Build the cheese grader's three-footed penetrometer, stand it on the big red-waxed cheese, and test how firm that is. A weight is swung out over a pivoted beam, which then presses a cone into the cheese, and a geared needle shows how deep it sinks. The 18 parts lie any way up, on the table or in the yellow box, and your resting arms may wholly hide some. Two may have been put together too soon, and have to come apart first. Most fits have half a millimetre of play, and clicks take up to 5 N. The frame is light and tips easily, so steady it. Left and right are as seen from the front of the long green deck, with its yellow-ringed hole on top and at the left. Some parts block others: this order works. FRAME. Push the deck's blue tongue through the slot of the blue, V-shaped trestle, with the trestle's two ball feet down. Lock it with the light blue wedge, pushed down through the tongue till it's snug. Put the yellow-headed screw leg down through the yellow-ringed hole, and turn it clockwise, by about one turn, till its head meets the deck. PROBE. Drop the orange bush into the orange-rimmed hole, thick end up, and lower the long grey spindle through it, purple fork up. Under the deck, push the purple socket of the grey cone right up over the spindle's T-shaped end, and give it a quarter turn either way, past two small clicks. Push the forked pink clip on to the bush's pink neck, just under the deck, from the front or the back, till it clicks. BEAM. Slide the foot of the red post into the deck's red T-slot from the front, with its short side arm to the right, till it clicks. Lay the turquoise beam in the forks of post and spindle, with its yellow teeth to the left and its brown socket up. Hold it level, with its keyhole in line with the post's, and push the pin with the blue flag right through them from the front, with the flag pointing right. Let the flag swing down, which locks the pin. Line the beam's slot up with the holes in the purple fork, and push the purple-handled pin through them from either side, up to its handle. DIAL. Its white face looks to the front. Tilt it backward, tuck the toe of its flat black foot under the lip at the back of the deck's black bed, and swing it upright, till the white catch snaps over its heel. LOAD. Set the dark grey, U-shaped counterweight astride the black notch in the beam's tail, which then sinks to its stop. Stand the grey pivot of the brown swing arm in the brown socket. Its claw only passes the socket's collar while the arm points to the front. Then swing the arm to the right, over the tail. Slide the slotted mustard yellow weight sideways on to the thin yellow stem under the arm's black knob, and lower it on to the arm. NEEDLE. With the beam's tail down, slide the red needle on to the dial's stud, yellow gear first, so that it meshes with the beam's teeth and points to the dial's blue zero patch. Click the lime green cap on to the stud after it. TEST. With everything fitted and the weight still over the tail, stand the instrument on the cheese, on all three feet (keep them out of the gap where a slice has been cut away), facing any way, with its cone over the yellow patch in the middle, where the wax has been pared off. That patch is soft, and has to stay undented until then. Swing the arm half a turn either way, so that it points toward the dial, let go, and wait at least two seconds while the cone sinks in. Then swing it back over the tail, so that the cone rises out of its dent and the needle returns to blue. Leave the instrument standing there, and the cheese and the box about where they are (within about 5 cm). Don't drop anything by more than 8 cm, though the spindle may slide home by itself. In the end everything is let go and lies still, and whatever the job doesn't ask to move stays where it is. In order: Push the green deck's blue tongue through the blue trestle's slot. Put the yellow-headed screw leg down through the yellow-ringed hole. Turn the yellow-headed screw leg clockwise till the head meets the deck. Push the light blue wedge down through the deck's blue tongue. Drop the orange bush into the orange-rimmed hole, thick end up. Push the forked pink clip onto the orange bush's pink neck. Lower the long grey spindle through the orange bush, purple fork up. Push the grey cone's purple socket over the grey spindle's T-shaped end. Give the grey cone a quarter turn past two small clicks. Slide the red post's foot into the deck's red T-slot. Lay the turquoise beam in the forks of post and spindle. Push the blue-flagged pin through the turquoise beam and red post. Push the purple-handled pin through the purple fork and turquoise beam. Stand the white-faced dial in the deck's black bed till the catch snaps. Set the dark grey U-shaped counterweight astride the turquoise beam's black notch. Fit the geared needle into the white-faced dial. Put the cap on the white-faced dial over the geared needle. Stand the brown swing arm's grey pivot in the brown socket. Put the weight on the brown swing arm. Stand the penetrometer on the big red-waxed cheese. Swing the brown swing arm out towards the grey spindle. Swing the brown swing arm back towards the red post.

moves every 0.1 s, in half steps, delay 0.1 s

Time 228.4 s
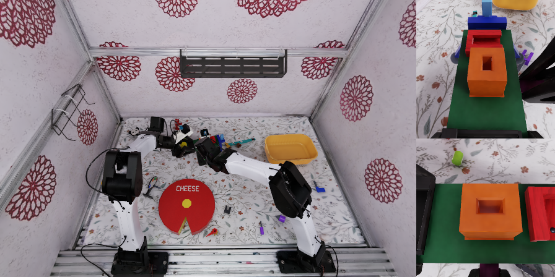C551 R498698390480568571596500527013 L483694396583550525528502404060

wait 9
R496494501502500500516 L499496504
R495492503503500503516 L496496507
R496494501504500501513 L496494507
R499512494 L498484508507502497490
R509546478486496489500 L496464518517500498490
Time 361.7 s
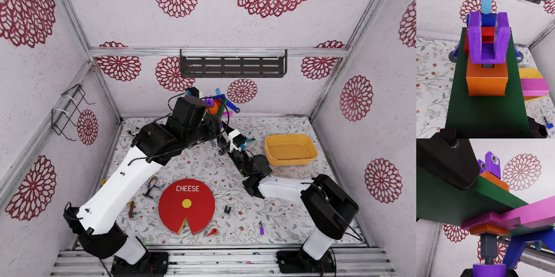C551 R510633374446451568583481553024 L503621363540551576590462479060

R498496501492476506490
R498494501490472506490
R496494501487468505490
R498494501484464507490
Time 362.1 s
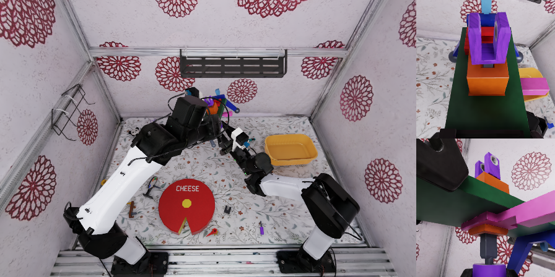C551 R510633374439451563577484562024 L503621363539552576590462480060

R498492500481462510490
R500500500500500500490 L502496499
R500500500500500500490 L501494496
L501494496
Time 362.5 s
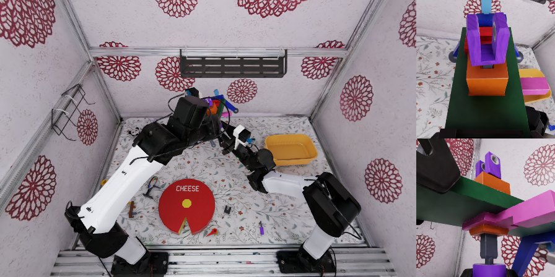C551 R510634375433453558571484569024 L503622364538552576591462482060

L501494496
R500500498499508504490 L501494494
R500500498503518505490 L501496494
R502502500505528505490 L501496496
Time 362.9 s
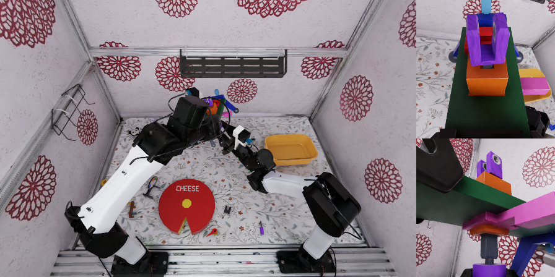C551 R510633375434453559572482567024 L503622364538552577591463481060

R502504500506534508490 L499496496
R508512502505528505490
R510522502502520500490
R510522502500514498490
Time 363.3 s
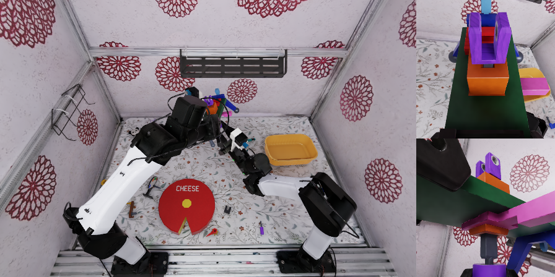C551 R510633374442449564579483558024 L503621363539552576590463479060

R509528504499512498490
R507532504497510497490 L497502503
R507532506497508497490 L497502503
R507534506497508497490 L497498503
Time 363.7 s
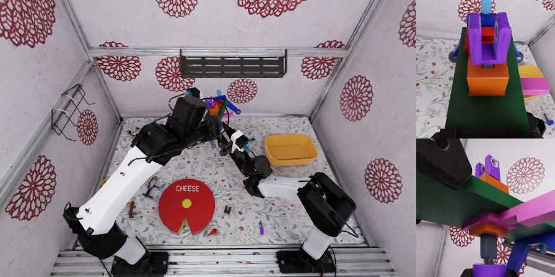C551 R511633373444448564581483557024 L504622363541552575590462478060

R507536504497508497490 L495496505
R509536506497508497490 L495494505
R506534508495508497490 L497492505
R506532510495508497490 L499490506
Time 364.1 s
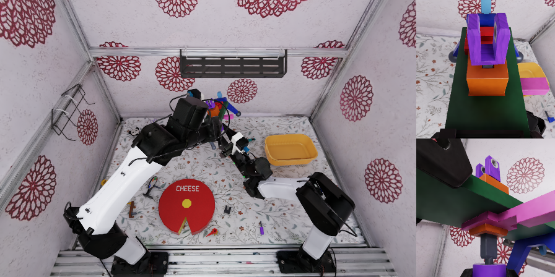C551 R511634372444447564581483557024 L504623362540553574590463477060

R504530509495508497490 L499490506
R506530510495508497490 L499490506
R504530509495508497490 L499490506
R504530509495508497490 L499490506
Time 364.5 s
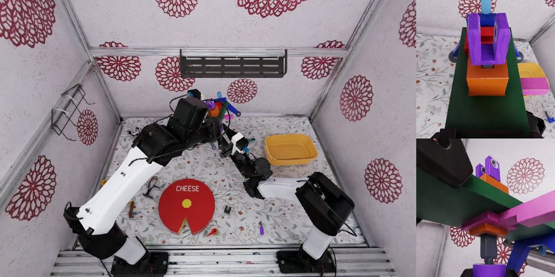C551 R511635372444447564581483557024 L504623362540554574590463478060

R504530509495508495490 L497490505
R504524509495506495490 L495486505
R502520509495504495490 L495482505507498497490
R500518508495502495490 L495482505507498497490
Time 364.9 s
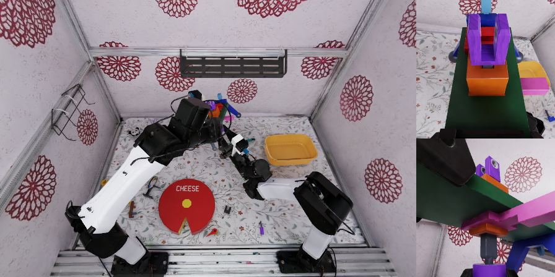C551 R511636372445447565582483555024 L504624362540555574590463479060

R498518508495502495490 L495482505507498497490
R500512502492502498490 L495482505507498497490
R501504496490502500490 L495482505507498497490
R503508497484504496490 L495484505507498497490
R507510497481506494490 L495484505507498497490
R507510497479506491490 L495486503
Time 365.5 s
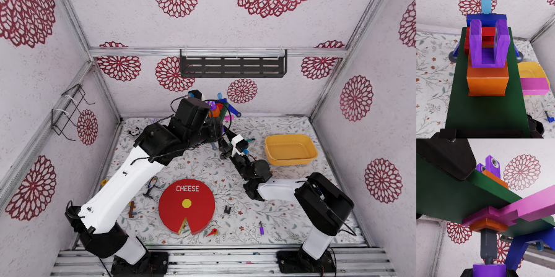C551 R512636372446448566582484554024 L504624362540554574590462479060

R507514497480506489490 L495486503
R504514499483504492490 L493488504
R502514500487504493490 L493488504
R500514502489502495490 L491488504
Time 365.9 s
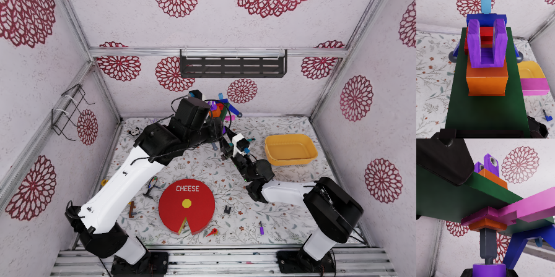C551 R513636371446453570583485554023 L505624362541554573590462478060

R500514502491502496490 L491488504
R500514502491502494490 L491488504
R500514502491502494490 L493488504
R500514502491502494490 L493488504
R500514502491502494490 L493490504
R500514502491502494490 L493490504
R499510504491500496490 L492490506
R497506503492496498490 L494490507
R499502504495508495490 L494490507
R501498504499518494490 L495490505
R499496506497514493490 L495492505
R498496510495504497490 L495492505
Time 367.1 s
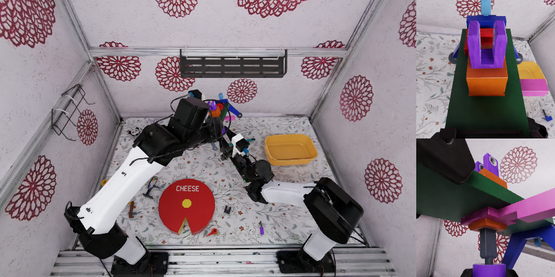C551 R513636371448453571584485552024 L505623361541554574590462477060

R496496509495500497490 L496496507
R494498507493500496490 L500498510
R492500506490492498490 L500500508
R492500508488486499490 L502500509
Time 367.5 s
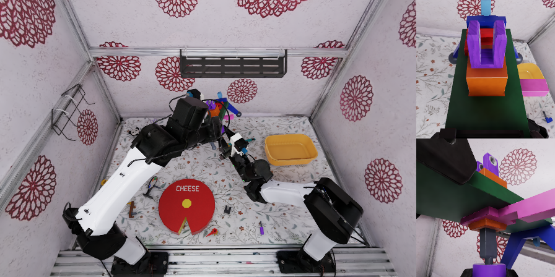C551 R512635371448453571584484551024 L503621362540552576590462478060

R497494505494494501490 L510508500
R502484500502504499490 L538542478483520504490
R503478495507512497490 L554568471473528508490
R506476493509518496490 L554574471471528510490
